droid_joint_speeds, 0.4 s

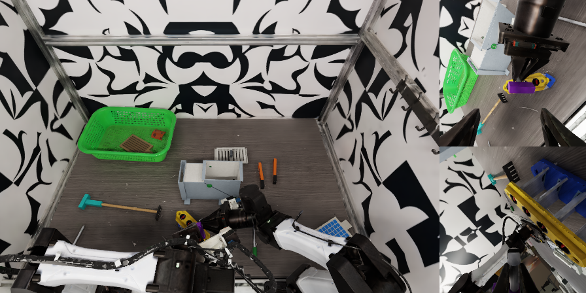R joints 36 73 26 14 -48 96, 176 -19 134, 1 93 -36, -53 -30 -79, 8. L joints -94 95 88 -77 -48 -24, 104 -9 222, 74 -8 -67, -63 -43 -64, 66. Camera -108 -57 884, 62 -1 -79, -1 -100 1

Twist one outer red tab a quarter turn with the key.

[0.00, 0.00, -0.02, 0.02, 0.00, 0.02, 1.00, -0.12, -0.04, -0.40, 0.39, -0.20, 0.23, 0.27]
